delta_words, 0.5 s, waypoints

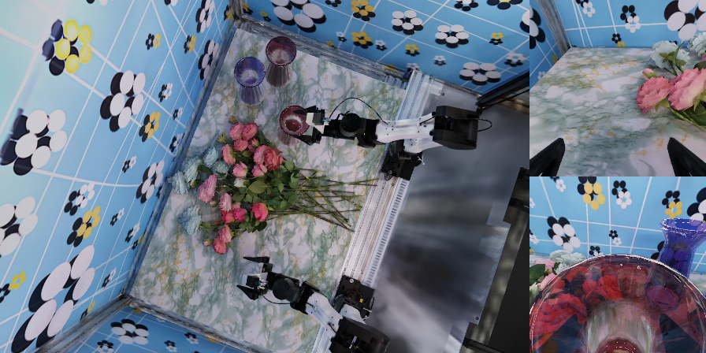R 99 1035 239, -98 15 16, 16 -1 99, 72. L -74 1127 -262, -92 35 19, 22 6 97, 93. Camera 1210, 0 100 6, 100 0 0

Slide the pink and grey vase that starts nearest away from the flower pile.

R right 5 up 25 away 6 cw 1 close 10
